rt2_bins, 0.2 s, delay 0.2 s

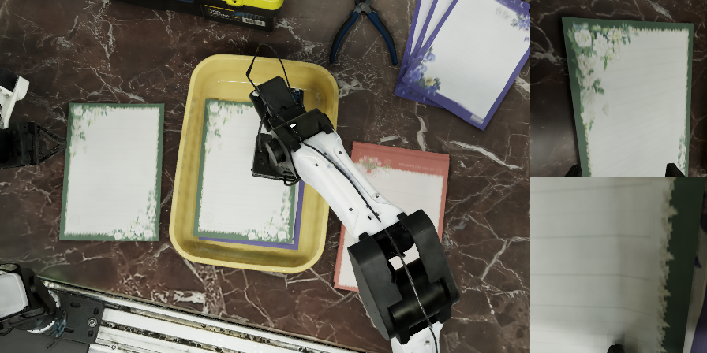R 313 -22 20, 1 15 -99, 9 -98 -15, 0. L 255 342 81, 33 -50 -80, 12 -82 56, 45. Camera 74 -53 1078, 20 4 -98, 21 -98 0

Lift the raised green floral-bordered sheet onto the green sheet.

0 125 145 128 143 130 127 255 138 87 134 137 132 123 119
